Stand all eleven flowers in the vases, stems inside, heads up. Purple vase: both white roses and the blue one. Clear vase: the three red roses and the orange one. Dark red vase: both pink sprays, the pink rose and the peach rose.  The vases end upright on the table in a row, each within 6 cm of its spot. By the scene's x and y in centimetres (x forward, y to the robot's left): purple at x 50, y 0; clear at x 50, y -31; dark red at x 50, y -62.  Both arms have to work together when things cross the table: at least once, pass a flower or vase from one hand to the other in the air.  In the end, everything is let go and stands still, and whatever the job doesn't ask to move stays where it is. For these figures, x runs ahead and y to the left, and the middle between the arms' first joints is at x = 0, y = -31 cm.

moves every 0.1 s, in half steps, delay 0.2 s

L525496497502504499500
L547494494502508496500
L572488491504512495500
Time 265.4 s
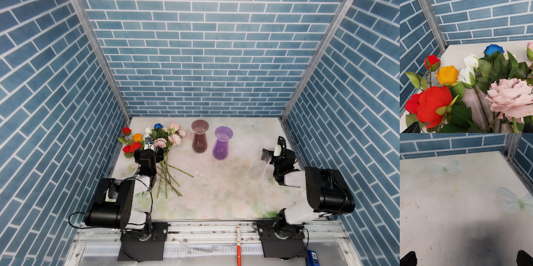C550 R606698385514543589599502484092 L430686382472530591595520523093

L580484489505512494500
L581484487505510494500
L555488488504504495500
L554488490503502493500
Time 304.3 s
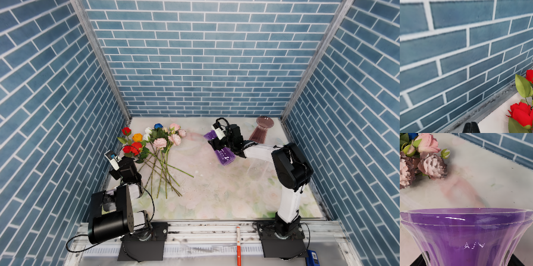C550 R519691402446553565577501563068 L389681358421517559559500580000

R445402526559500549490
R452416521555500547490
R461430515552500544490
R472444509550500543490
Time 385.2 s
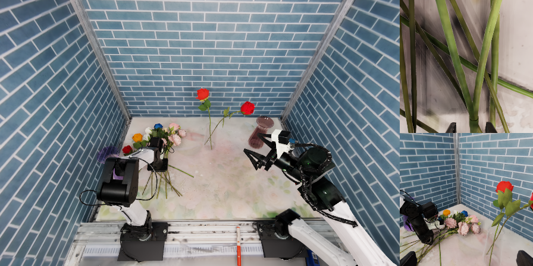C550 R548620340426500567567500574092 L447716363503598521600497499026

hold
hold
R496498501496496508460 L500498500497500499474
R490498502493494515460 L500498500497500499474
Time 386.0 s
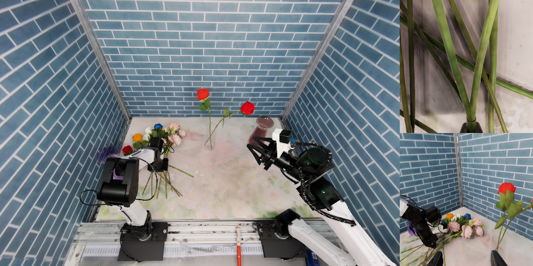C550 R546620341424497565565507576038 L447716363503598520600497500004

R480488502483480536500 L501388502
R486486497489486527500 L501414497
R486486497489486527500 L510422486501504494497
R484488499488486528500 L518422477500508490497
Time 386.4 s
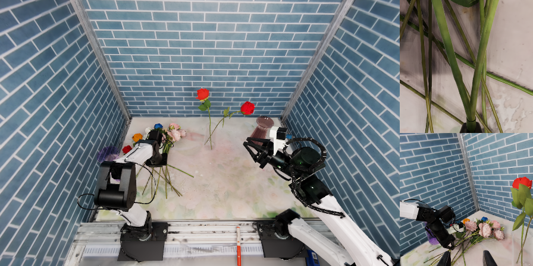C550 R543621343420491560556525579029 L447704365503598521600497500004

R481494501484484530500 L530404479503510486497
R484498501487486524500 L526414489505510487497
R482496498486484529500 L539422483506516481497
R481492496486482532500 L551432472505522475497
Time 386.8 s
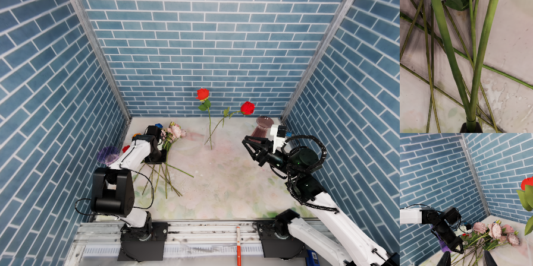C550 R541620344419485557549537579029 L449694363507598521600494498004

R481492496486482532500 L554436472506524474497
R480490499484482533500 L563424476510526469497
R479486498485480537500 L569420477512528465497
R482488495487482534500 L563428478510526469497
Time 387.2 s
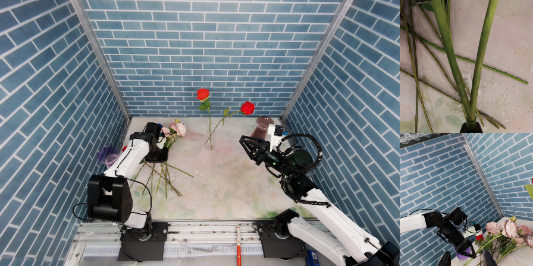C550 R538620345418478553538548579029 L455686360518596520598484491004

R487488495489486530500 L566426476510526466497
R492486496489488527500 L571422473512528465497
R495484493493492522500 L563428476512526468497
R501488497496496515500 L568420475515528465497
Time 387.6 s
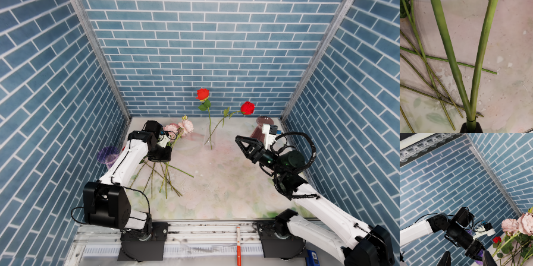C550 R535621346417472548524559577029 L464679357533592520594470481004

R501494497497498509500 L569418474515528463497
R502500499497500507500 L563424476513526466497
R501506502 L567418473514528464497
R499508503 L569414474514528461497
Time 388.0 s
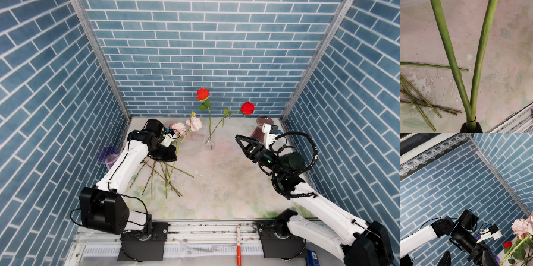C550 R534618345418466545517561577029 L474671353548586518586458470004

R499508503 L562422474515526465497
L565416472515526463497
L570412471518528459497
L563416476518526463497
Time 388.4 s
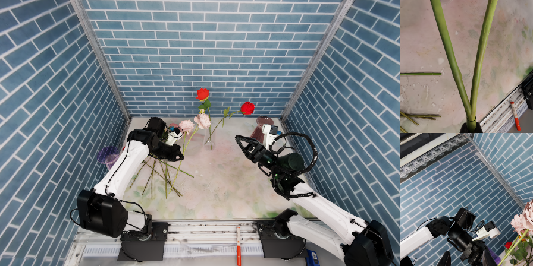C550 R534619345418465546516563576029 L482664350562578514575447461004

L566410476519526460497
L569404477519526457497
L562408481519524460497
L564404477519524457497
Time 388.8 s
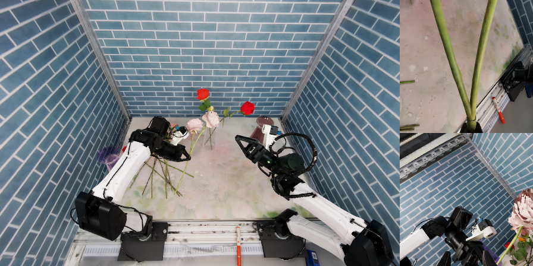C550 R534619345418465546516563576029 L491657346573568508562438452004

L566400476520524455497
L560406478519524457497
L556408478519522460497
L548414481518520463497
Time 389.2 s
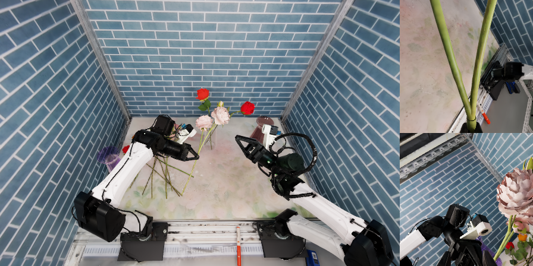C550 R534619345418465546516563576029 L501650342583556501547431445004

L543418482518518466497
L537422484517516469497
L530428487517514471497
L525434487516514474497
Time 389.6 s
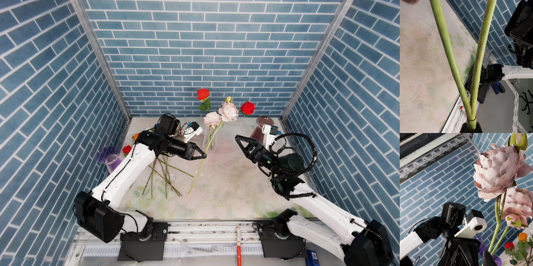C550 R534619345418465546516563576029 L509643340589545495533427440004

L521438488516512477497
L518442487516512477497
L518444487515512480497
L516446489515512480497
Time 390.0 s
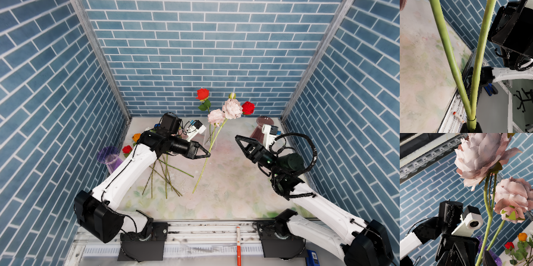C550 R534619345418465546516563576029 L511640339592539493527426438004

L515450487514510481497
L510454490513508484497
L507458493514506485497
L503462493513506486497
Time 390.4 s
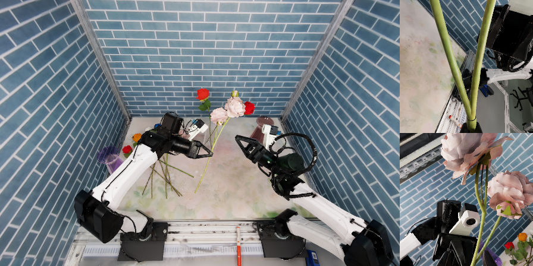C550 R534619345418465546516563576029 L514637338593536491522426437004

L502464492514506488497
L502466492512506489497
L502466492512506489497
L502468492512506489497
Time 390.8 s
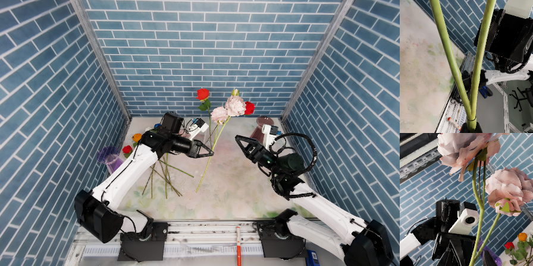C550 R534619345418465546516563576029 L514636338593535491521426436004

L500472493512504492497
L499480496508502494497
L500490500
hold
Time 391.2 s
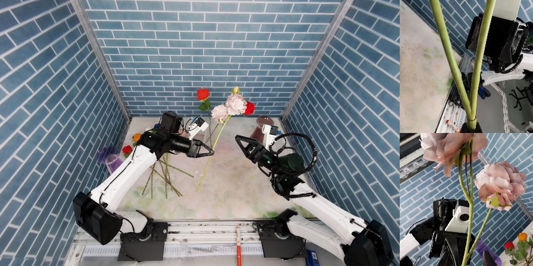C550 R534619345418465546516563576029 L514633337594531490517427433004

hold
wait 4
R487494506
R476488514497498499500
R461478525497500502500
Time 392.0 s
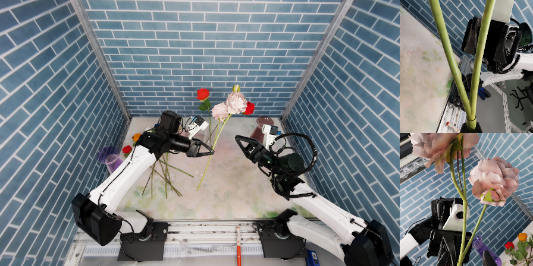C550 R534619345418465546516563576029 L514632337595530490516429432004

R458460531498502504500
R471462528501504504500
R477464526501506504500
R482466523503508505500
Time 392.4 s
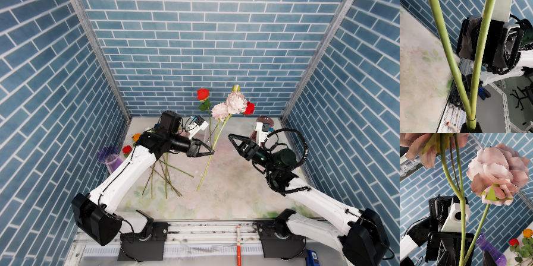C550 R527619347416468544514566574029 L514632337595530490516429432004

R477468523502506503500
R480472524502506503500
R489474520502506503500
R493474517504506502500
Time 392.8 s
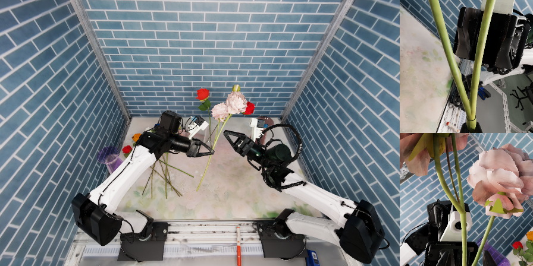C550 R523617350417467544513567573029 L514632337595530490516429432004

R491476516504506502500
R487474516504506502500
R485476517504506502500
R488476518503506501500
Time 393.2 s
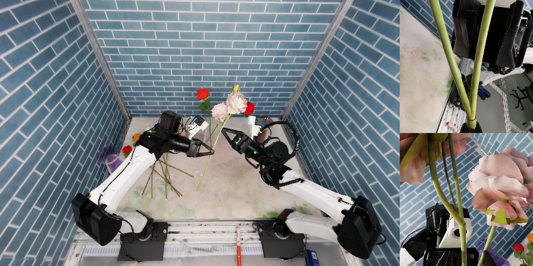C550 R521615351417467545513567573029 L514632337595530490516429432004

R493480515503506501500
R498482511504506502500
R500484510504506502500
R500486510504506502500
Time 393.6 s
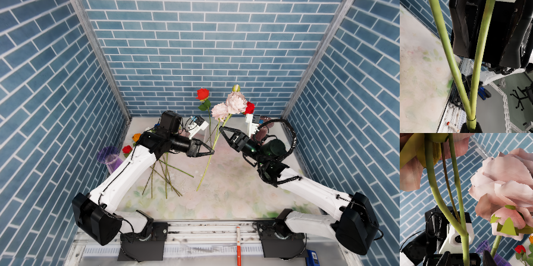C550 R519614352417467545512568572029 L514632337595530491516429432004

R501484509506504501500
R500484507506504501500
R502484506506504501500
R503488505
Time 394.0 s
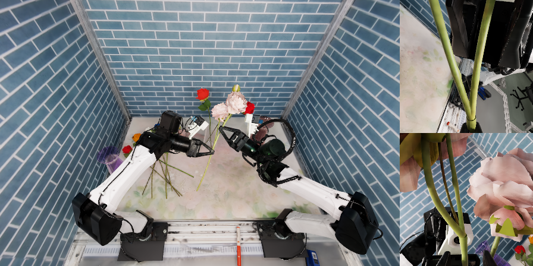C550 R519614353417467546513568572029 L514632337595530491516429432004

R502494503
hold
hold
R500498500500500500471
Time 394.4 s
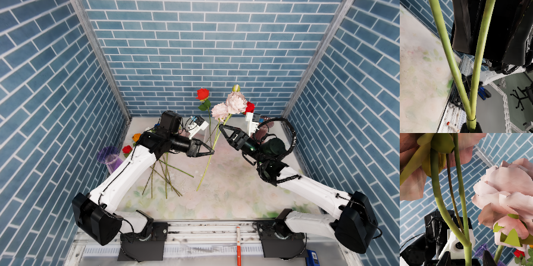C550 R519612353418466546514567573029 L514632337595530491516429432004

R502496499500500500471
R502498499500500500490
hold
hold
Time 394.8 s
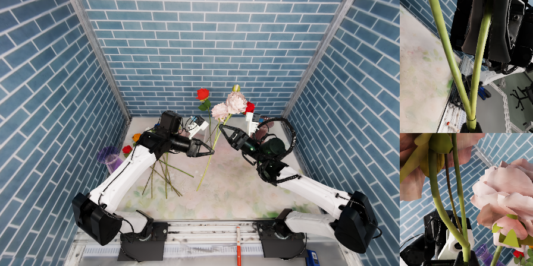C550 R519612354418466546514567573004 L514632337595530491516429432004

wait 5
L500500500500500500523
L500500500500500500523
L500500500500500500517
hold
R501496497
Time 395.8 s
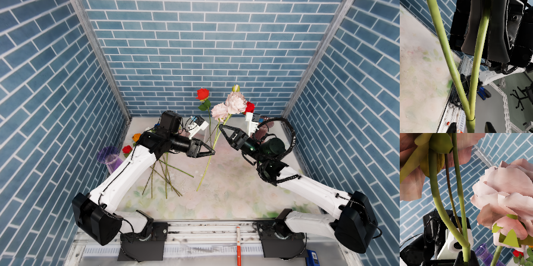C550 R519613354418467546514567573004 L514632337595530491516429432026

hold
L478492500
L456484504
L431478506499502503500
L417480507498502504500
L413488497496506505500
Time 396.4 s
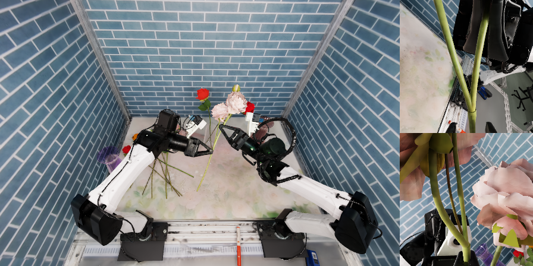C550 R519612354418466546514567573004 L511630339595531492518430431027

L439502482492508503500
R508492502502504499498 L444524483491506508500
R516486501503508498498 L443542488493502515500
R521482502507512495498 L431548506495496521500
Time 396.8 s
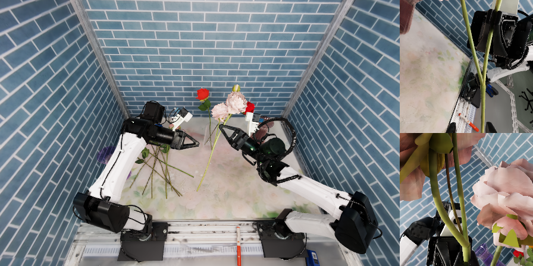C550 R519612353418466546514567573004 L499628343594535496522432430027

R518488505505512494498 L447540505497496517500
R525490512506518491498 L452546504498498521500
R534490518506524488498 L450554508499496523500
R544484518509530484498 L439564521498492528500
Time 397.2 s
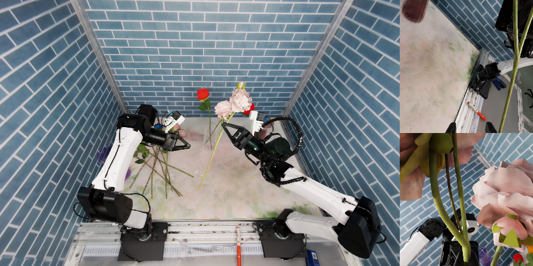C550 R521608352419465547516564575004 L490634345590543498530434431027

R537486515506524488498 L450554515497492524500
R537488518507526485498 L450556515495494525500
R539496524506528484498 L443560520497492527500
R544496528506532481498 L432568528494488531500
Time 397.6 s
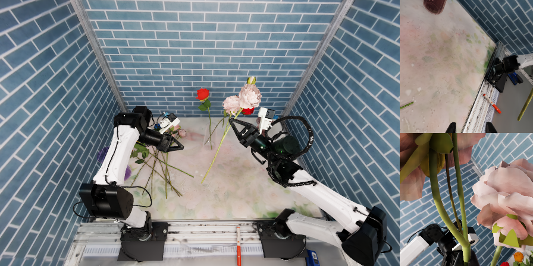C550 R528603352424464554526559577004 L482640349584553503540440430027

R536498524504526485498 L446556520494492523500
R538496523506526484498 L446554520494492523500
R541498528505526482498 L441556524495492525500
R549496529505530479498 L430560532496488529500
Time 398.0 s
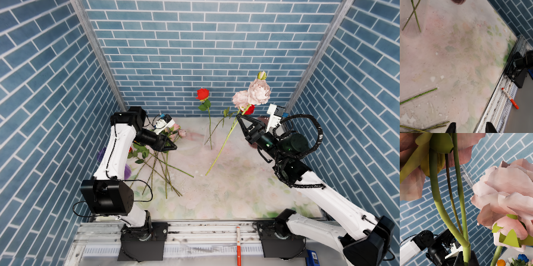C550 R534599355429465561539553575004 L474648354576564508551447432027

R538498523503524483498 L442550525497492524500
R538498523503524483498 L442548528497492524500
R541502528505526482498 L437548532498492526500
R551500535505530479498 L427552539499488530500
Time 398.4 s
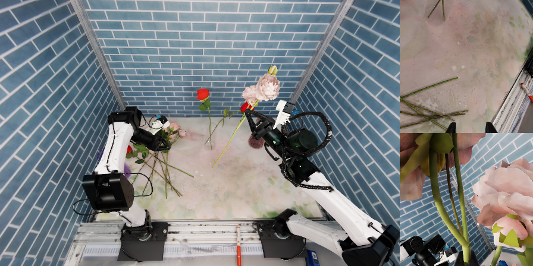C550 R541595357435466568551547572004 L465655359567573511561454435027

R539502529503524483498 L441540531500490524500
R541500528503522483498 L438538531501492526500
R544500528505524482498 L435540533501490526500
R553500534506528481498 L424548538501488529500
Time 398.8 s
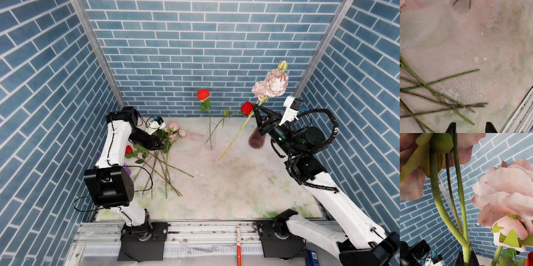C550 R549593361442468575564540566004 L455662364555582514570464438027

R537502525503520483498 L437542529500490524500
R538504530503520483498 L437544529500490524500
R541504535502522482498 L435548528499490527500
R550504541504526481498 L424558531499488530500
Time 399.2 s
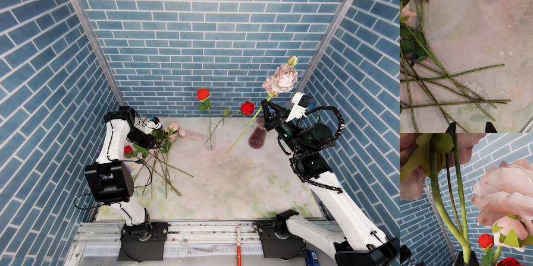C550 R556590364450468580573533559004 L447667369545588518576473441027

R534508535500518483498 L438552523497490524500
R533508533500518483498 L439560518497490524500
R537506535501520480498 L438570516495490525500
R546504541502526479498 L432580518495488528500
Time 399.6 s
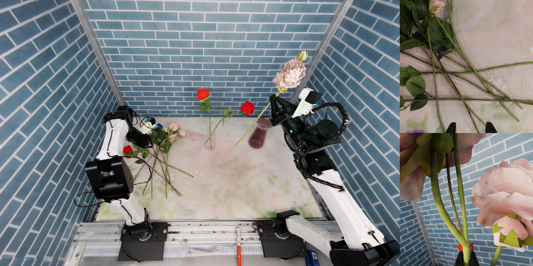C550 R564588368458468585582527550004 L437673374532592521581485444027

R534508535500520483498 L443566515496490522500
R532508536500520483498 L452572511498490518500
R539508539500522483498 L458580510499492516500
R550502543501528480498 L460596509499492516500
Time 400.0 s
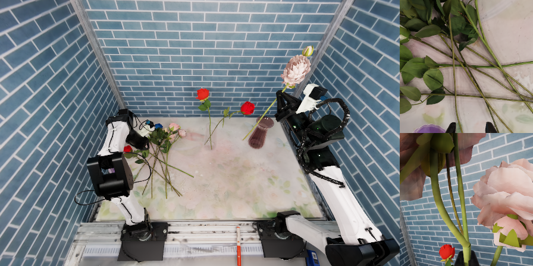C550 R570587372465469588589518542004 L430682377520596522585494447027

R540506536500522483498 L467574508499492513500
R544504542501528480498 L476570507498494508500
R553502551501536477498 L482566505501494504500
R562498564501544473498 L487556499
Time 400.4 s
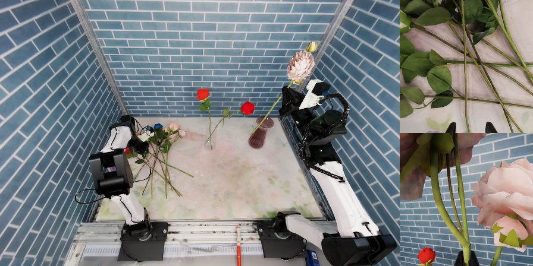C550 R577585377472469591594510532004 L426693378513597522586500449027

R563500570501548470498 L491542494
R558506579499544471498 L491522497
R552512588499540474498 L493516493
R543514582498532480498 L494516487494496499500
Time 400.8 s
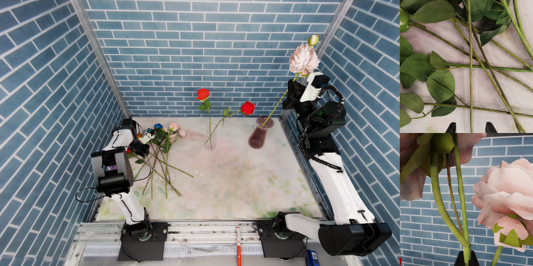C550 R584583385485469594599498515004 L425698380512597523586502449027

R532516578500524486498 L495516486494496499500
R524512566502518489498 L495516486494496499500
R518508558504514492498 L498512490
R515508550504510495498 L499506496
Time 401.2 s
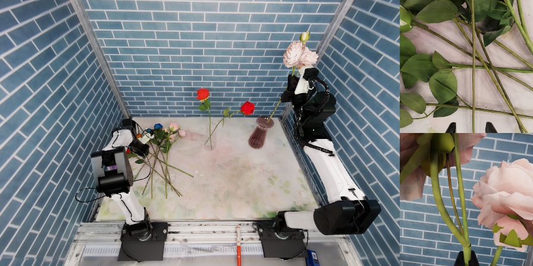C550 R589585398495472596599488501004 L424699380511597523586502450027

R513506537503508498498
R512504531503506498498
R509504528503506498498
R508506529
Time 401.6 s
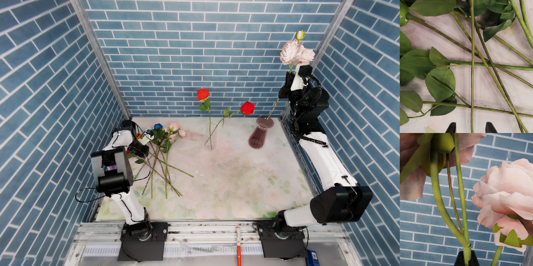C550 R590586405498471596599486498004 L424700379511597522587501451027

R508512529
R506514530
R506514530
R507512527
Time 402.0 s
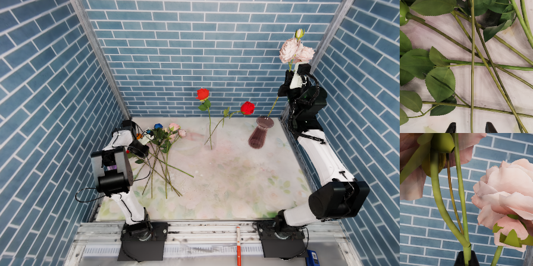C550 R591586408499470595599485497004 L424700379511597522587501451027

R506512523
R506510515
R506508513
R506508513
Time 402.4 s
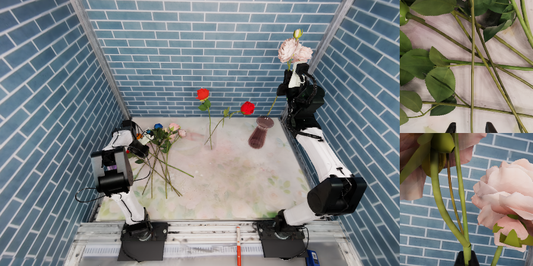C550 R591587410499470595599485497004 L424700379511597522587501451027

R506508513
R505510511
R505508507
R504504502
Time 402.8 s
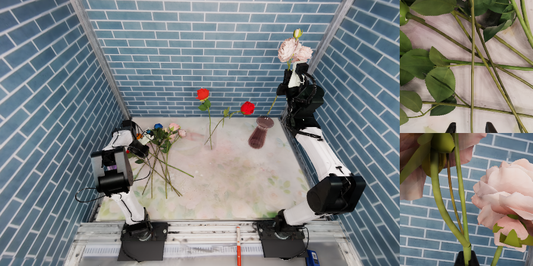C550 R591587411499470595599485496004 L424700379511597522587501451027

hold
hold
hold
R498504501
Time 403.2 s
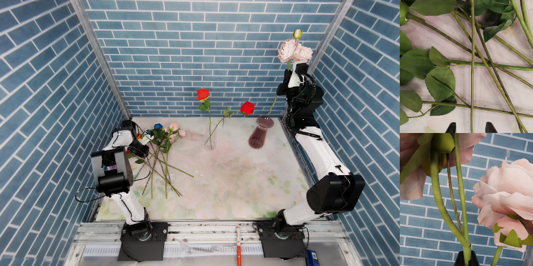C550 R592587411500469595599485495004 L424700379511597522587501451027

R498504501
R498504501
R498504501
R498504501
R498504501
R499522503 L499508503
R499540506 L502518506503500501500
R500568510497498499498 L503524508
R498580511497498499498 L503528508
R499558506 L501520509
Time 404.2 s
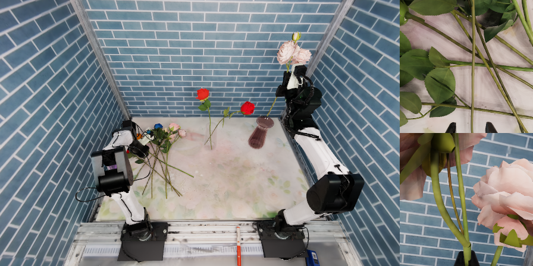C550 R592592412500471596599485495004 L424702379511597522587501451027

R498554504502498499498 L502522510
R499556506502498499498 L502524510
R498558508499498498498 L504524509
R498570518493496500498 L506524508
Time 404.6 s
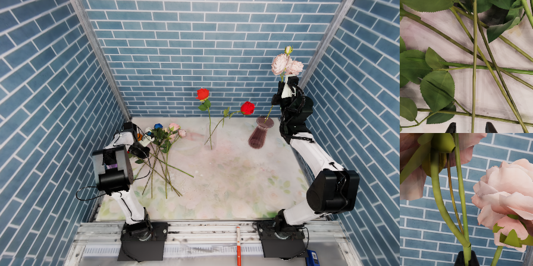C550 R592604414500474597599485496004 L423705379511597522587501451027

R499572523490496500498 L508524509
R499570523490496500498 L508522509
R498576528484496501498 L507524507
R495578535480496502498 L506524508
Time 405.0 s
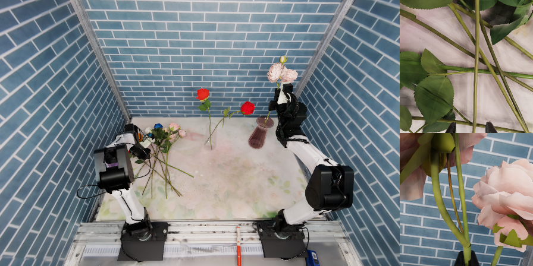C550 R592615417501479598599484496004 L424709380511597522588501452027

R497570534480494502498 L506522508
R497576538477494502498 L507522510
R495578542474494501498 L508522509
R494554533481494501498 L507516507
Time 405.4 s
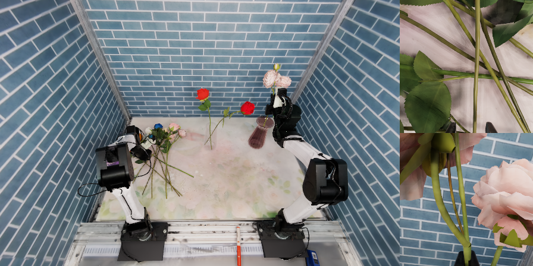C550 R593627422501488599599484497004 L424713381511597522588501452027

R493550525487494502498 L506516505500500500500
R493548517491494501498 L506516505
R494534512494494502498 L506514505
R493542505497494502498 L506510505
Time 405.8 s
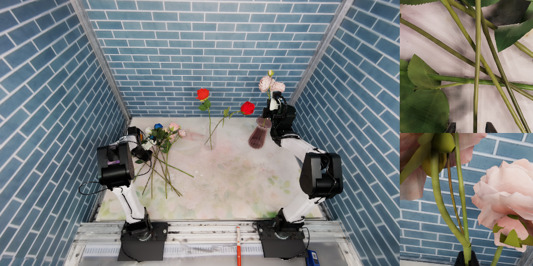C550 R593638426500499600599484500004 L424715381511597522588501452027

R493542497498494501498 L506510505
R492546496498494501498 L507510503
R494536499 L506510501
R493526497 L506508501
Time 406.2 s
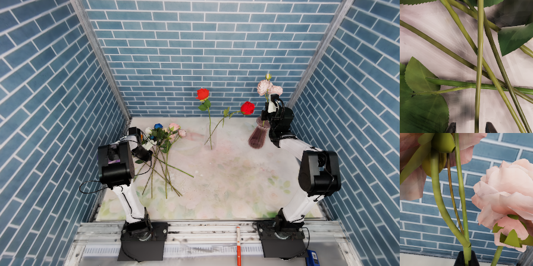C550 R593645427500502600599484501004 L424717382511597522588501452027

R493520497 L506508501
R494520495 L506508501
R495524496 L507508500
R493524497498494501498 L507508500
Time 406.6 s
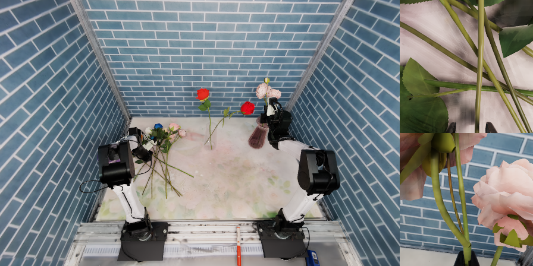C550 R593649427499503600599484501004 L425717382511597522588501452027

R493522497 L507508500
R492522496 L506508501
R495520496 L506506501
R493516497 L506506501
